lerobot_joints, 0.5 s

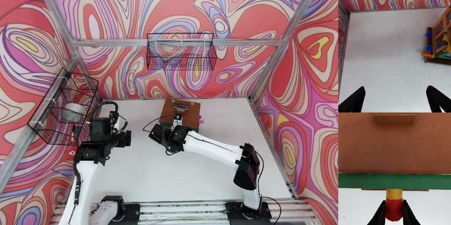R joints 61 115 106 -65 42 67, 310 24 200, 68 -14 -72, -22 -98 -1, 23. L joints -3 56 61 -51 1 2, 280 288 257, 69 -4 -72, -6 -100 0, 86. Camera -119 63 905, 63 -1 -77, -2 -100 -1
{"right_j1.pos": 61.4, "right_j2.pos": 115.0, "right_j3.pos": 105.8, "right_j4.pos": -65.1, "right_j5.pos": 41.6, "right_j6.pos": 67.4, "right_grip.pos": 25, "left_j1.pos": -2.6, "left_j2.pos": 55.9, "left_j3.pos": 60.9, "left_j4.pos": -50.8, "left_j5.pos": 0.7, "left_j6.pos": 1.9, "left_grip.pos": 94}

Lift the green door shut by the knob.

{"right_j1.pos": 59.4, "right_j2.pos": 116.8, "right_j3.pos": 109.8, "right_j4.pos": -66.1, "right_j5.pos": 41.9, "right_j6.pos": 65.2, "right_grip.pos": 20, "left_j1.pos": -2.6, "left_j2.pos": 55.9, "left_j3.pos": 60.9, "left_j4.pos": -50.8, "left_j5.pos": 0.7, "left_j6.pos": 1.9, "left_grip.pos": 95}
